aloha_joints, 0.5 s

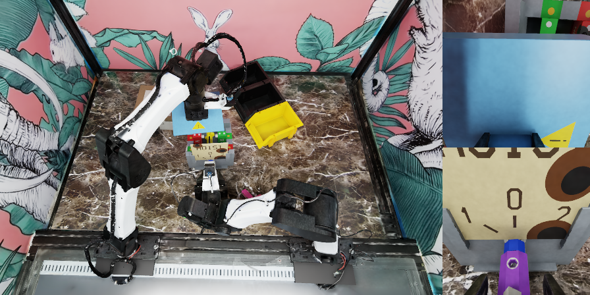R joints 79 113 55 6 65 49, 229 49 75, 94 6 -33, 6 -100 -1, 44. L joints -32 121 126 -83 -10 50, 388 94 196, 24 3 -97, -96 -14 -25, 34. Camera -97 6 875, 47 1 -88, 2 -100 0
[-0.554, 2.106, 2.194, -1.456, -0.176, 0.871, 0.36, 1.375, 1.966, 0.959, 0.113, 1.136, 0.857, 0.47]

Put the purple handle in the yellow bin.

[-0.408, 1.922, 2.000, -1.469, -0.116, 1.003, 0.00, 1.352, 1.985, 0.932, 0.207, 1.104, 0.801, 0.48]
